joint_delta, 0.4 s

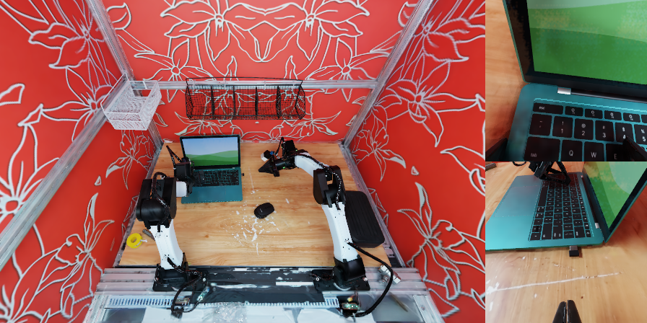R joints 15 148 119 -36 -62 -60, 495 -29 51, -2 90 -43, 100 1 -3, 0. L joints 5 113 54 18 2 -8, 480 332 20, 75 2 -66, 13 -98 12, 96. Camera -137 67 870, 65 0 -76, 0 -100 0

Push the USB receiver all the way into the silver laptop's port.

R530526506586508565500 L478499508495536492500
